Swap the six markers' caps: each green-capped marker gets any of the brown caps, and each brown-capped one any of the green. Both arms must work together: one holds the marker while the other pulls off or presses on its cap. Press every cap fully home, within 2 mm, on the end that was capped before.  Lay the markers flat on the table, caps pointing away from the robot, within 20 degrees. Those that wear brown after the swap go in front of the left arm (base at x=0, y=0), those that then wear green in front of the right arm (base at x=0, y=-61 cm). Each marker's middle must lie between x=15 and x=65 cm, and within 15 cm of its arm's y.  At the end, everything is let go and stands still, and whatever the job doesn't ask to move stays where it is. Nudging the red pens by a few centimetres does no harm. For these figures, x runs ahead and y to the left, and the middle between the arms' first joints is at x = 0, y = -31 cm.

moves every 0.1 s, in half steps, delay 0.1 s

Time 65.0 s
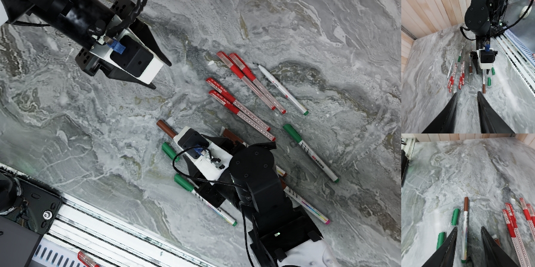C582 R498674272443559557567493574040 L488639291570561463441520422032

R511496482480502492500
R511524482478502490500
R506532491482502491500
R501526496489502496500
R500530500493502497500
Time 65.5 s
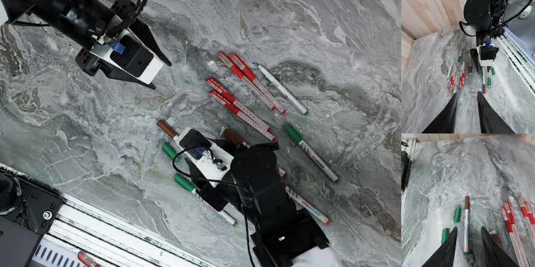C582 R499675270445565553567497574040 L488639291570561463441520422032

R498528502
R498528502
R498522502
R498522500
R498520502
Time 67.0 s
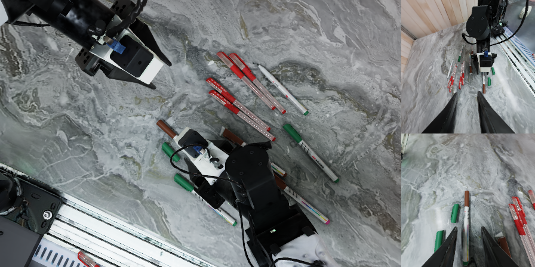C582 R499682270446566552568497574040 L488639291570561463441520422032

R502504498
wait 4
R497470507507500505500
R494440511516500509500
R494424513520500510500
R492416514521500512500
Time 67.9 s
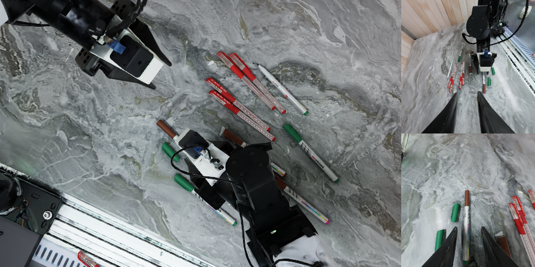C582 R499679271445563554568496573040 L488639291570561463441520422032

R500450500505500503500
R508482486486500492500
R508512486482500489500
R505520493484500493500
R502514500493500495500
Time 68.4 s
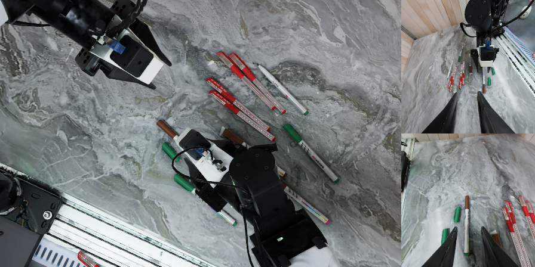C582 R499676269445565553568497574040 L488639291570561463441520422032

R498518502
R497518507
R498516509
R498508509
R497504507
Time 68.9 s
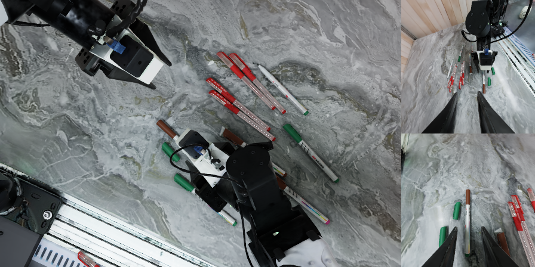C582 R499681269447568550568498574040 L488639291570561463441520422032

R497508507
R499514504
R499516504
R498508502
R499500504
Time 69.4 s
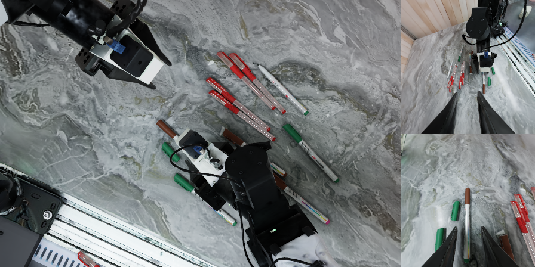C582 R499683269447568551568498574040 L488639291570561463441520422032

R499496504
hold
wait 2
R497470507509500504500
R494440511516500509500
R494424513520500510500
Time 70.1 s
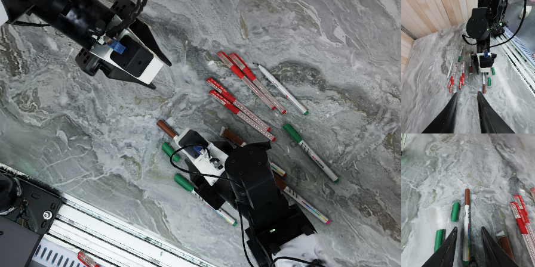C582 R499682270446566552568498574040 L488639291570561463441520422032

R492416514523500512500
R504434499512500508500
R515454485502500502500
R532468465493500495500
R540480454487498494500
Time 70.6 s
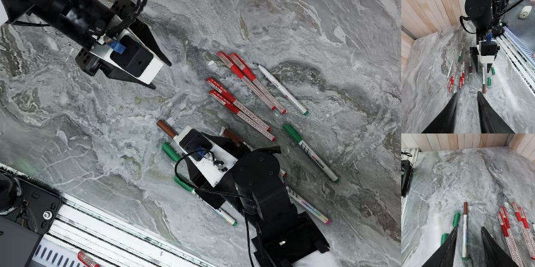C582 R499669270443558558568494573040 L488639291570561463441520422032

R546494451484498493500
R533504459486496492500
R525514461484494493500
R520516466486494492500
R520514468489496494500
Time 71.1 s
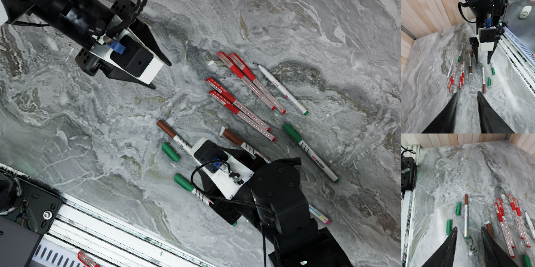C582 R505668265445563555568496573040 L488639291570561463441520422032

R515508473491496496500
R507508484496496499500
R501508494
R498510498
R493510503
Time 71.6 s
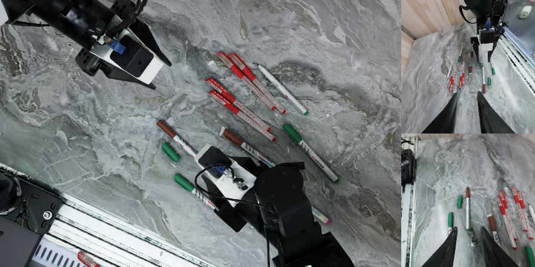C582 R506671262447567552568498573040 L488639291570561463441520422032

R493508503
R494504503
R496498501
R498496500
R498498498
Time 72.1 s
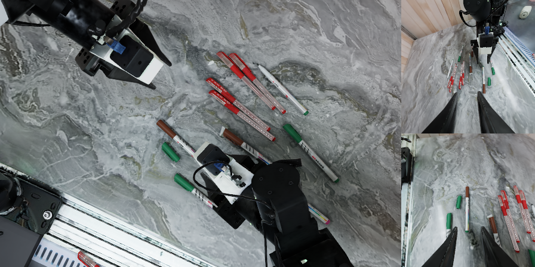C582 R506672263447567552568498573040 L488639291570561463441520422032

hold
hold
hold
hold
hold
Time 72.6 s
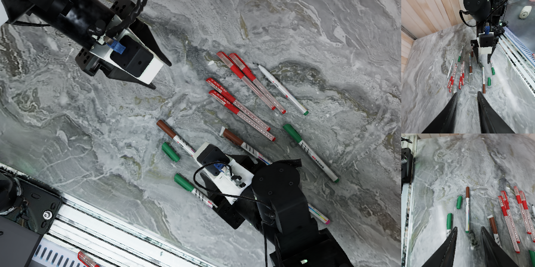C582 R506672263446567552568498574040 L488639291570561463441520422032

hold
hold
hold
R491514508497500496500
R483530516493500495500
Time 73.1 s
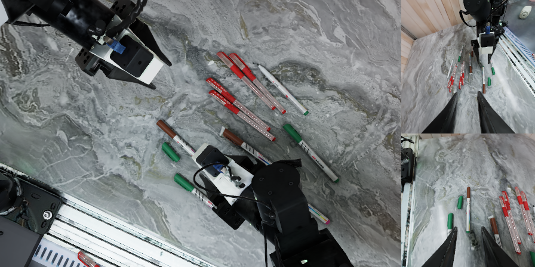C582 R505672263446567551567498574040 L488639291570561463441520422032

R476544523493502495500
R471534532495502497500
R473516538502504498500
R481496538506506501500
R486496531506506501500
